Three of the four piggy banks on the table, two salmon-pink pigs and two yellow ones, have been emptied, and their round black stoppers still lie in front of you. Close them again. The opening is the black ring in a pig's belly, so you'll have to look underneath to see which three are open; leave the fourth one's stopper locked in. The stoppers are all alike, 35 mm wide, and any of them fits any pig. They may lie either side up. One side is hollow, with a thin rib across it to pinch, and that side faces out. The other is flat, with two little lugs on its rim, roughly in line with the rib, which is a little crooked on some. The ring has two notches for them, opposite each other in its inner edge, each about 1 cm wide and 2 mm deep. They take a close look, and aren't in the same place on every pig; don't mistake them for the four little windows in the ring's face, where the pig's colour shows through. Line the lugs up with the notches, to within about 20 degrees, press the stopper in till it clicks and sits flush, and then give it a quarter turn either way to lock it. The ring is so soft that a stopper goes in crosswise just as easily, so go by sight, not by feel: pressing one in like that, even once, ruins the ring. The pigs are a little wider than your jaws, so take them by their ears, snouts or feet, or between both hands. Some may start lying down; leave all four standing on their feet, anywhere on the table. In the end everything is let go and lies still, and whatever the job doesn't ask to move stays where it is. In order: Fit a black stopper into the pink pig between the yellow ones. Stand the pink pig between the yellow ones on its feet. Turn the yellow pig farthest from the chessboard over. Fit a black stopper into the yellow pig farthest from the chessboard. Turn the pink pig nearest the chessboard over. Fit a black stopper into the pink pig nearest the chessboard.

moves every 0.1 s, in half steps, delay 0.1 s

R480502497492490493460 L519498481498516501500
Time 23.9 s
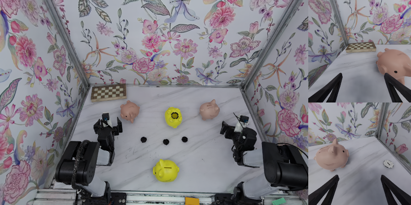C550 R609699378512532594598509484094 L437691382480519596598508518094

R462506492482478487460 L541496461496532502500
R444504488475470482460 L557494444495546503500
R436502490472464476460 L566488441496554502500
R434508489467462476463 L573494442493558504500
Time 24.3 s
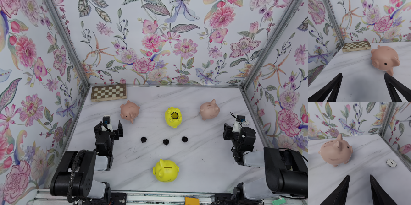C550 R605699377507538592600504491035 L441690376492519598599508506094

R434518485465460475483 L579504439488560504500
R435522479462460475500 L580512436487562505500
R434522478462460475500 L580518432485562506500
R434518478462460475500 L580524429482562505500
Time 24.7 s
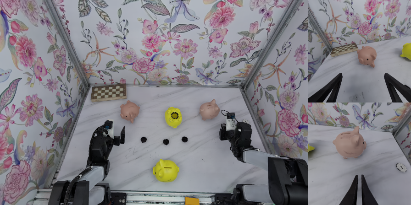C550 R594700376494553584599491512008 L452685367521519596597509477094

R436516477465460475500 L581524426482564505500
R437514474465460475500 L580522425482564505500
R441514472465462475500 L578522424482562505500
R441514472465462475500 L579516423484564504500
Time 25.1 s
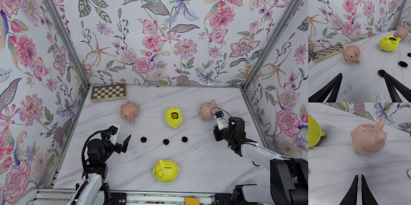C550 R585701374486565575594485531008 L461686358543524587588509454094

R443516473464462474500 L576504425488562502500
R446524469461464473500 L574494426489562501500
R448524468461464473500 L575488423494562501500
R449522468463464472500 L575486423494564501500
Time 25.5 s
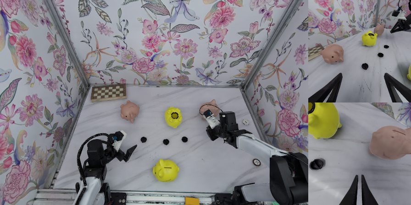C550 R574701373480577561584481551008 L471688348564531570572506431094

R452520468462464470500 L576486420494564501500
R454518468462464470500 L573482419496564500500
R455518465462464470500 L570482419496562500500
R456518462463464472500 L569484419495560498500
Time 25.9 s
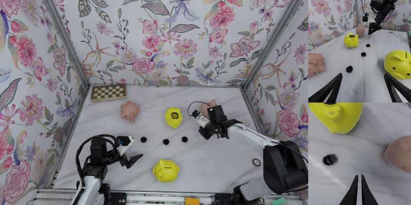C550 R564702371480587545571481568008 L482687338581533548549505413094

R457518461462464470500 L565484421495560498500
R457518461462464470500 L563482422495558498500
R462516461463464472500 L559480427496556497500
R479512464470474477500 L542478447498542496500
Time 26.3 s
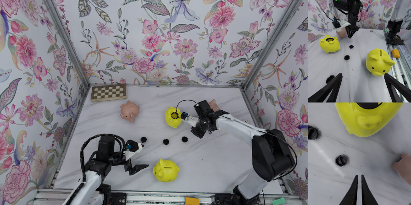C550 R555704369484595528555485582008 L492687326591537521522501402094

R486510464471476479500 L535478455500536496500
R489510465474478480500 L533478458500532496500
R484508470476478481500 L534476458500534496500
R486508469477480482500 L530476462499530494500
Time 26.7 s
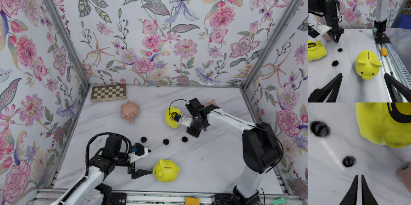C550 R550705368489598517545489589008 L498687320592538504505499400094

R490506472478482484500 L518476475501520493500
R493506474478484484500 L510480484501514493500
R493506474481484485500 L505478488503510494500
R493506474481484485500 L506478490503508494500
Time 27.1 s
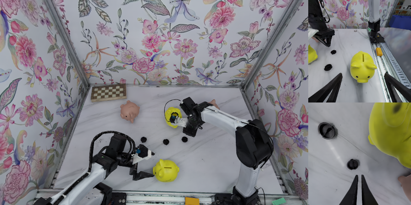C550 R546705367492599511537493592008 L500687317592539496498496400094

R494506471481484485500 L504478491501508493500
R493506474481484485500 L504478491501508493500
R501506475484488486500 L503480494502506495500
R506504477486490489500 L502488495501504497500
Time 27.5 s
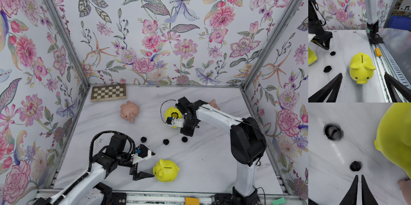C550 R543706366496600506532496595008 L501685317593537495495497400094

R510504477488494490500 L500494496
R510502481489494492500
R510502484492496493500
R508502485492496493500
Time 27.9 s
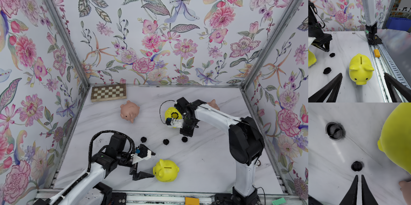C550 R543706365497600504530497595008 L501684316593536493494497400094

R506502486492496493500
R505502488493496495500
R503502492
R503500496
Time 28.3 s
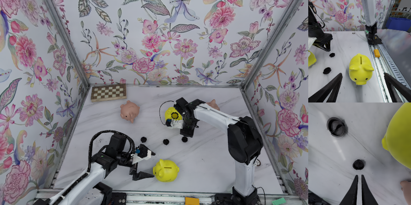C550 R544706363500600500528500596008 L501684316593536493494497400094

hold
hold
hold
hold
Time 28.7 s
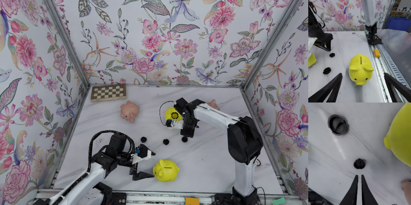C550 R544706363501600499528500596008 L501684316593536493494497400094

R497520499 L514514506
R496540497 L530528509504496503500
R496548497 L538538512
R498552496 L540544516502492504500
R497534499 L537542519501490502500
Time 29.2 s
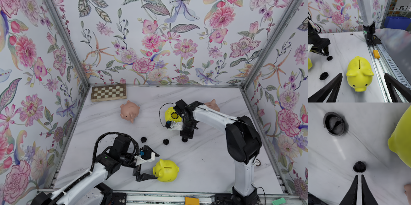C550 R544710363501600499528501596008 L506686314593536490490499401094

R498518501 L535534520503488501500
R498510501 L532528517504488498500
R499508498 L527524518504488498500
R500508496 L523524518504488498500
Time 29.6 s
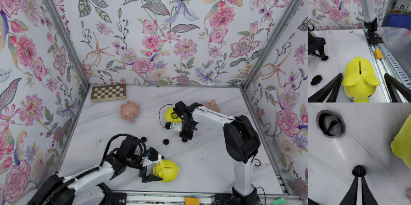C550 R543712363500600500528500596008 L511692315592538490490497401094

R502508495 L513518516502488499500
R502508495 L510514511502490499500
R501504497 L508516507502494499500
L510520502
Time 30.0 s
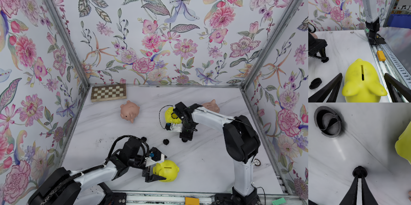C550 R544714362501600499527501596008 L515692315593536491491499400094

L509524500498496501500
L509522500
L504520503498494501500
L500516504498494501500
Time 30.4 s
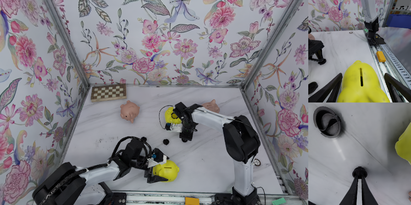C550 R544714363500600500527500596008 L517694314593536490489499401094

L497514506498492501500
L496516505498492501500
L496518505499494503500
L495518503497494504500
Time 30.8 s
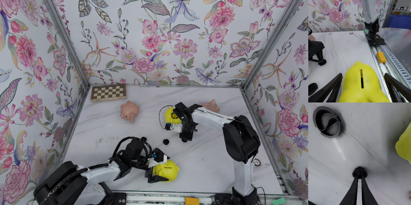C550 R544714363500600499528500596008 L517694315593535490490499401094

L496514505497494504500
L497508504
L499504503
hold
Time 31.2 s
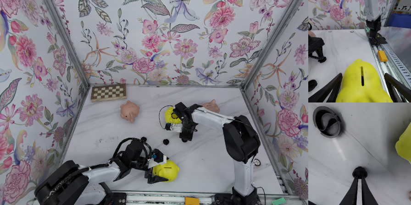C550 R544714363500600499528500596008 L517696315593536492492498400094

hold
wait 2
R500502500
R498506501
R498510501
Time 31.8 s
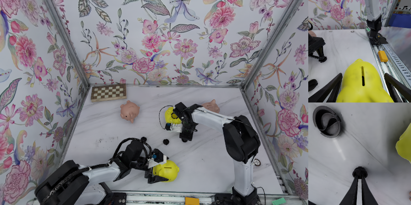C550 R544714362501600499528501596008 L517696315593536493493498400094

R497514504
R497516504
R497516504
R498514505
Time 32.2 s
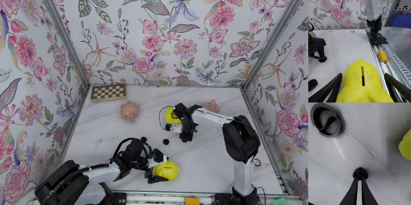C550 R544715362500600499528500596008 L517696315593536493493498400094

R497512504
R499512503
R499512503
R499510503
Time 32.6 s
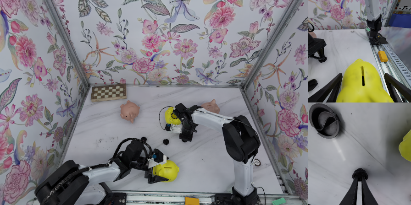C550 R544715362500600500528500596008 L517696315593536493493498400094

R499510503
R499510503
R501510502
R500510500
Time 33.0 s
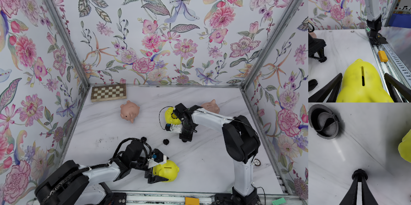C550 R543716363500600500528500596007 L517696315593536493493498400094

R500508500
hold
hold
hold
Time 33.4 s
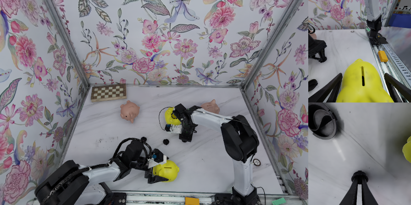C550 R543717363500600500528500596007 L517696315593536493493498400094

hold
R501498502501500502492 L500500500500502500460
R501498502501500502492 L500500500500502500460
L499500498500500500460
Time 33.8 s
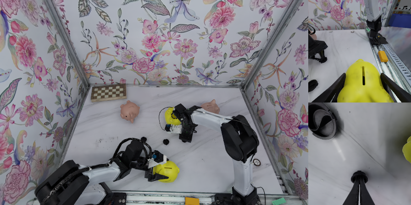C550 R543717363500600500528500596001 L517695315593535493492499400074

L497506499496500502460
L497506499496500502460
L497506499496500502460
L498506496
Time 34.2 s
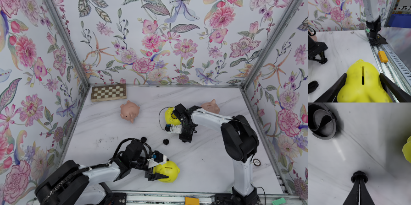C550 R543717363500600500528500596001 L517695315593535492492499400073

L498506496
L496506497
L497506499
R500484500 L498506496
R499468498 L498506496
R499456498 L497506499
R500446500 L497504499
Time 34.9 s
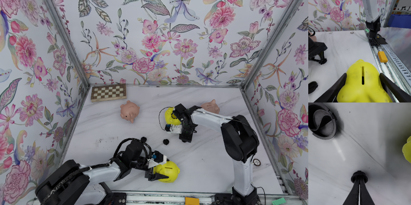C550 R544717362501600499528500596001 L517695315593535492491499400073

R497440504 L497506499
R497442504 L497504499
R500448500 L497504499
R501452497 L497504499
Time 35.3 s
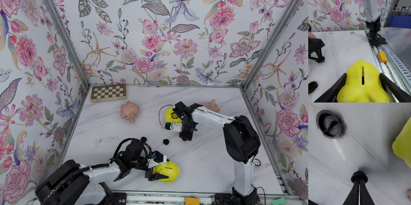C550 R543712363500600500528500596001 L517695315593535492491499400073

R499454498 L497504499
R498452501 L497504499
R501456502
R500460500
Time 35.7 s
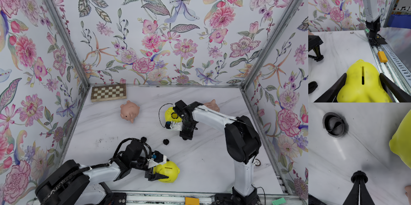C550 R543710363501600499528501596001 L517695315593535492491499400073

R500466500
R498470501
R499470503
R497470504
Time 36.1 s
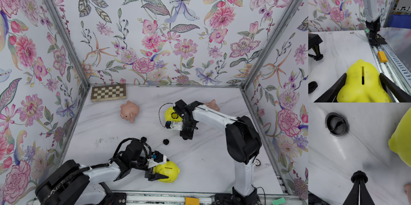C550 R544709362501600499528501596001 L517695315593535491491499400073

R499474503
R498482501
R501494497
hold
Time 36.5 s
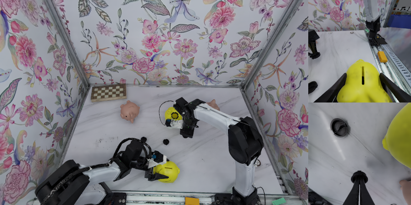C550 R543705363500600501528499596001 L517695315593535491491499400073

hold
hold
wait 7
L493474499
L486444498498498501490
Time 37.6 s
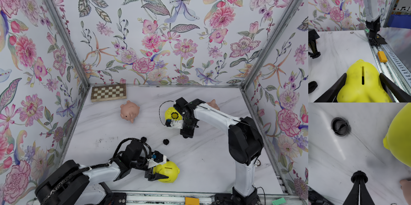C550 R543705363500600500528500596001 L517695315593535491491498400073

L477434512486490498490
L477428530477484494490
L482426548475480486490
L485424550474480480490
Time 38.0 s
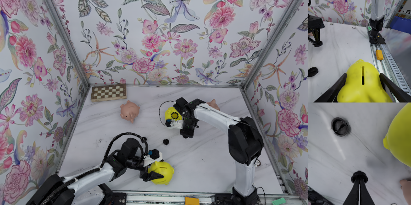C550 R543705363500600500528500596001 L510694316591541494502482402073

R490486485508504512500 L487420549475482477490
R482468469516510526500 L489416548478482475490
R475450452524514537500 L491412552481482476490
R461434455528514546500 L492408554484484474490
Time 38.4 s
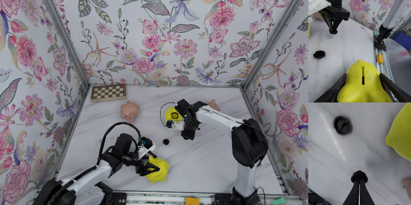C550 R544704359496600503530498595001 L504693322591541500519457412073

R453432461530514550500 L491404556486484473490
R452440464528516551500 L489404557486484473490
R450446465528516551500 L488408556487484475490
R449444463528516551500 L486412557485484476490
